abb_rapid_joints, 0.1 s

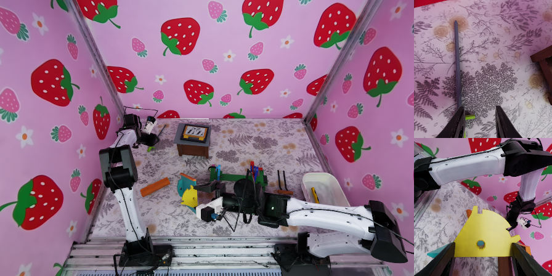R joints 71 71 48 6 -5 -49, 131 94 260, 25 93 -28, 72 1 69, 67. L joints 12 128 101 -33 26 29, 544 352 67, 51 -32 -80, -42 -90 9, 35. Camera -122 61 885, 64 0 -77, -1 -100 -1
T_ROB_R: MoveAbsJ [70.5,71.4,48.0,5.7,-4.8,-48.7], vmax, fine, tool0;
T_ROB_R: g_MoveTo 67.0;
T_ROB_L: MoveAbsJ [12.5,128.3,101.0,-32.5,25.6,28.8], vmax, fine, tool0;
T_ROB_L: g_MoveTo 35.1;

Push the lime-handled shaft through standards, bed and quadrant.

T_ROB_R: g_MoveTo 26.6;
T_ROB_L: MoveAbsJ [11.7,131.3,103.7,-25.5,22.7,25.3], vmax, fine, tool0;
T_ROB_L: g_MoveTo 34.8;
